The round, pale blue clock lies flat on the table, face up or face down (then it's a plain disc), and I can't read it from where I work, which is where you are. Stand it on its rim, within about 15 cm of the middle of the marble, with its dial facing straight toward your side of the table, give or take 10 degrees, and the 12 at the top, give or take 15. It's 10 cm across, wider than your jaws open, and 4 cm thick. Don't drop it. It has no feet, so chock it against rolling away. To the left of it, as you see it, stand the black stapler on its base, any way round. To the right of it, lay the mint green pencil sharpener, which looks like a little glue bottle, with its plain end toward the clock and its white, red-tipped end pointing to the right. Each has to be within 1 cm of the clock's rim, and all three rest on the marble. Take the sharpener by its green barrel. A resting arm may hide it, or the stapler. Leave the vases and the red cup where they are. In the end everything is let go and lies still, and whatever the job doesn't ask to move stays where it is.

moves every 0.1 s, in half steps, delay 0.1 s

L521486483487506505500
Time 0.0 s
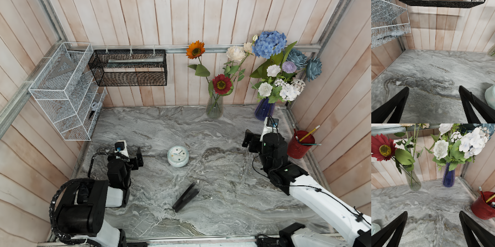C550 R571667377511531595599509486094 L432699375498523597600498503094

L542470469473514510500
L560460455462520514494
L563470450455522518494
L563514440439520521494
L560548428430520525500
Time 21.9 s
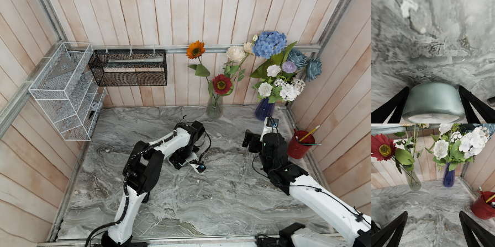C550 R571667377511531595599509486094 L491720374487599506431496428093

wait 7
L502498498500500500488
L502498498500500500488
L502498498500500500490
L500498498500500500490
L500498498500500500490
hold
hold
hold
hold
L502480498500498498490
L500462498501494496490
L502454498503482483490
L504446499506472472490
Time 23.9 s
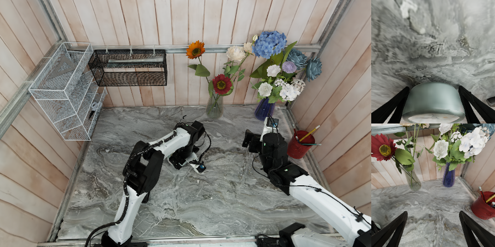C550 R571667377511531595599509486094 L491720373488599505431495428092

L505442505512462463490
L510440516518458457490
L518442525521456455490
L525444530521456453490
L527446531523456452490
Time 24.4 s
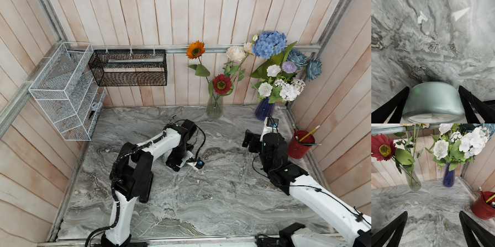C550 R571667377511531595599509486094 L488716369503600505448506415092

L527444533522456450490
L527442533524454450490
L528438537524454450490
L529436539524454448490
L530434543526454448490
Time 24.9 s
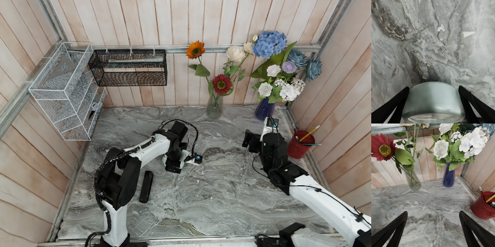C550 R571667377511531595599509486094 L488713366522597512475518405092

L528432543526454448490
L530430543528456447490
L530428545528456447490
L530424547530454447490
L529422549530454447490
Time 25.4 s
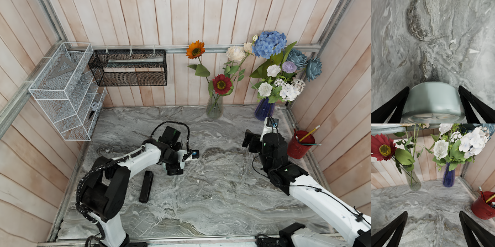C550 R571667377511531595599509486094 L489711365537589526506525403092

L527420549529454445490
L528416547531454444490
L528414547531454444490
L528412545531454444490
L526410546533454446490
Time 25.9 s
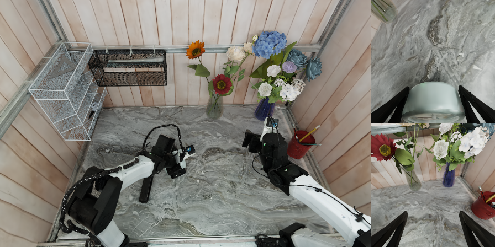C550 R571667377511531595599509486094 L490708364547578542538525411092

L526410544533452446490
L523408542533452446490
L523408540535450445490
L520408539535450445490
L520408535535448445490
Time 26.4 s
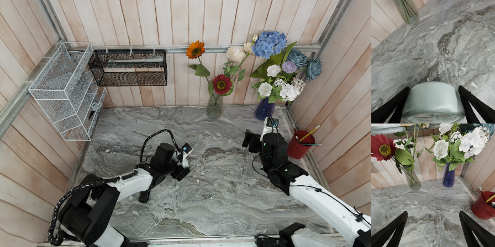C550 R571667377511531595599509486094 L492706363549565559564519426092

L517408531535448443490
L514410528535448442490
L510412527535446442490
L507414525532446440490
L507416525534444440490
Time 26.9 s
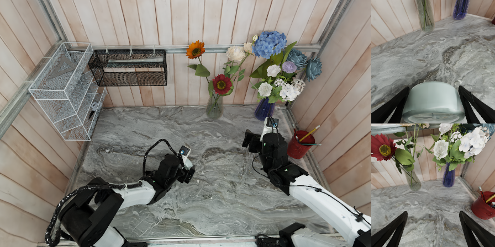C550 R571667377511531595599509486094 L495704361543550575584509446092

L505426525532444440490
L501434522532442440490
L496438519532442438490
L496438517532442438490
L493440516532444438490
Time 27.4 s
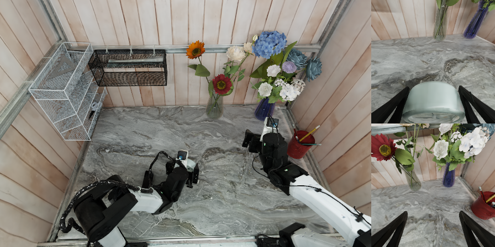C550 R571667377511531595599509486094 L498704360530536588595493470092

L493444514530446438490
L493446514528454447490
L494450511524456448490
L498454511524456448490
L502456510523462452490
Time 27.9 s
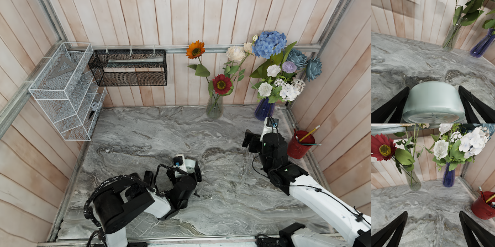C550 R571667377511531595599509486094 L498703359514523596597476492092

L500456510520470461490
L496456511518478470490
L499454513517484474490
L503456514515488476490
L505458513514488479490
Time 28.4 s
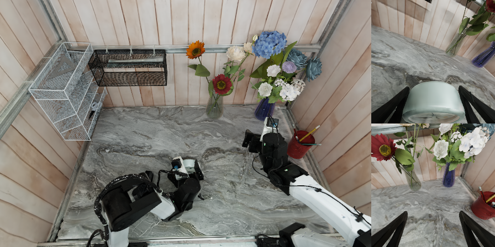C550 R571667377511531595599509486094 L498703359506519598594467501092

L504458511514490481490
L506462511513492483490
L503474505510494488490
L503484503506498491490
L502492502503500495490
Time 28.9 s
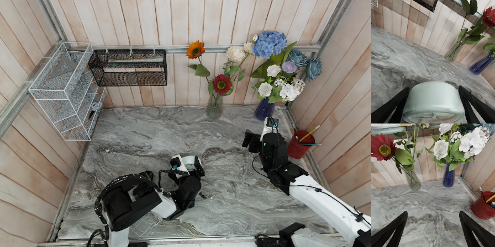C550 R571667377511531595599509486094 L498698361503513599592460503092

L502496500
hold
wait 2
L502512498
L501520496
L499526496
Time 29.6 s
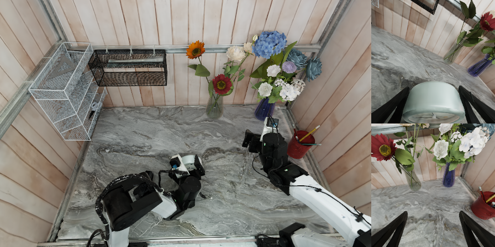C550 R571667377511531595599509486094 L499698361502512599591458503092

L497526495
L495520495
L495518495
L494522493
L492526493
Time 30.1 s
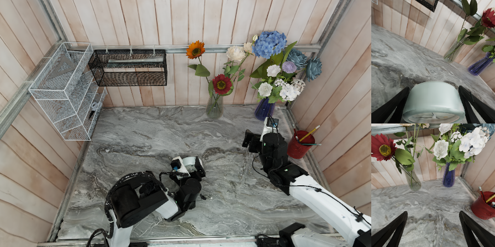C550 R571667377511531595599509486094 L499701361503512599591458502092

L492522493
L491516496
L491510496
L491508496
L491510496
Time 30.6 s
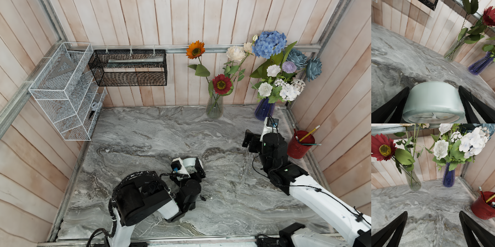C550 R571667377511531595599509486094 L500702361503511599590457502092

L491512496
L493510495
L495506497
L498504498
hold
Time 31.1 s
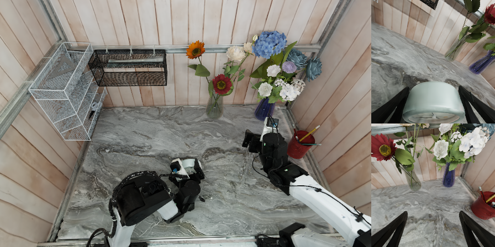C550 R571667377511531595599509486094 L499704360503512599591458502092

hold
hold
R509508494488492492500 L500500500500500500514
R519516486476484485500
R524520479466476476500
R523516475462470473500
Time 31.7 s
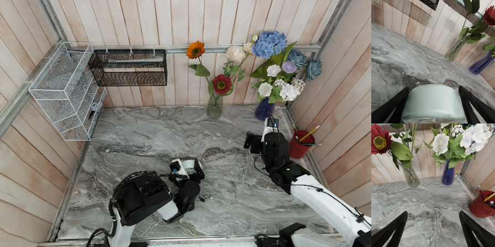C550 R573670376510536593599505487094 L499703360503512599590457502093

R517518472457466472500 L492490500
R514528468455464473500 L485476499
R511534465453464473500 L475450489
R511540465453464473500 L471424480
R504538471461470480500 L473432481
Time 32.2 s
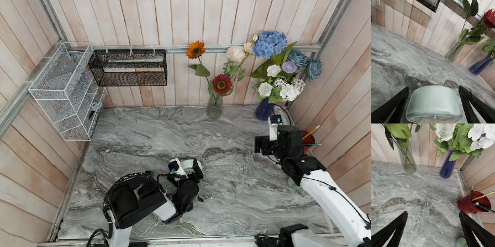C550 R580672372505555584599488502094 L497699359503511599590457502093

R504534471463472481500 L481452461
R506530470465474481500 L489476441494500511500
R509522476468476482500 L491484430492500512500
R515524472465474481500 L476482436486502513500
R518528470461470478500 L453488444477502517500
